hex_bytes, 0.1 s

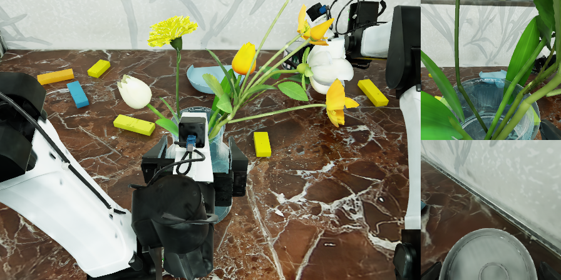R 236 520 843, -61 46 64, 73 2 68, 96. L -18 394 383, 4 0 100, 100 -1 -4, 96. Camera 562, 0 71 71, 100 0 0

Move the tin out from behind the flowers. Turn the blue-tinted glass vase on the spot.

800800800800800800005800800800800800800000
